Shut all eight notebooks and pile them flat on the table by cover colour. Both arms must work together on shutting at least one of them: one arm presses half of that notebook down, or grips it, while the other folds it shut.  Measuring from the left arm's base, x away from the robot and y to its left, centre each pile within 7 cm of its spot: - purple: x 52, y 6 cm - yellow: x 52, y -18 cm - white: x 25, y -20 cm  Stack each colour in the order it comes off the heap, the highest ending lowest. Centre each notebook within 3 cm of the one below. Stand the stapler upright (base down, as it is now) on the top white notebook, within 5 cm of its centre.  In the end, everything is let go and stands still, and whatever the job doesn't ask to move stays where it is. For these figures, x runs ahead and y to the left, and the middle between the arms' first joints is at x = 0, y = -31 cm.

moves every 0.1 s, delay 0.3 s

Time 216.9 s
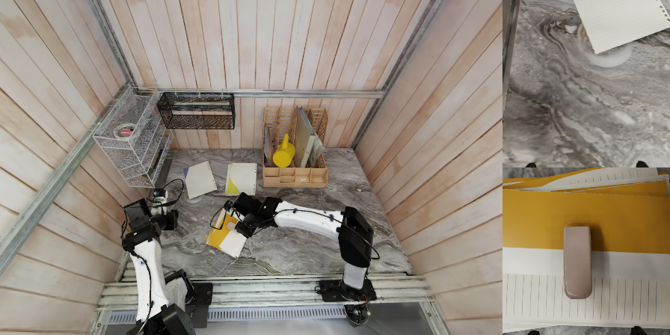C551 R494696335465591522550498587056 L421683342499572569600499502057

R519488486
R507499492
R504505494
R503504494
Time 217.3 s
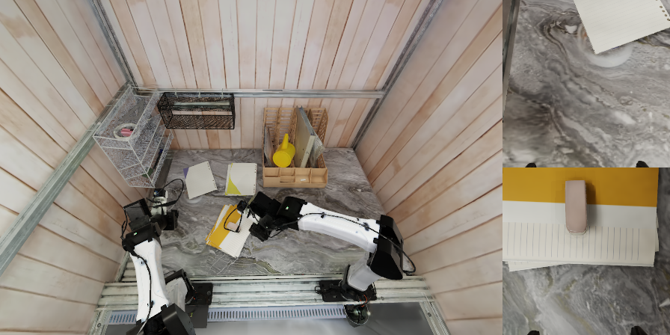C551 R506686329465591521550499587056 L421683342499572569600499502057

R502504495
R501502495
R500500497
R500499498
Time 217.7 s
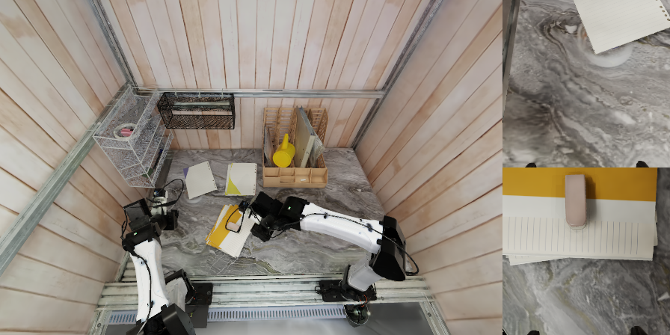C551 R508686328467592521550499587056 L421683342499572569600499502057

hold
R499497499
R499497500
R499497500
